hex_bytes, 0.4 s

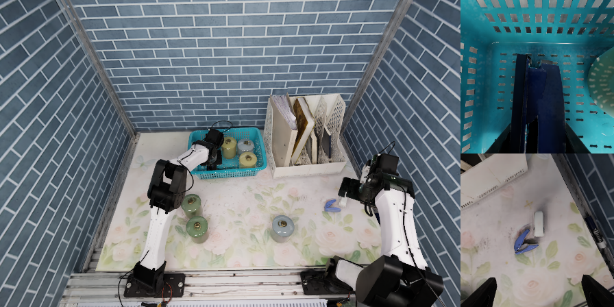R 439 710 375, 17 91 37, 91 0 -41, 90. L -110 858 653, -6 88 47, 99 1 10, 44. Camera 883, -1 78 63, 100 2 0

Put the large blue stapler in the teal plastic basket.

74572277381C8147D90008007FB8027FD7F18082AF
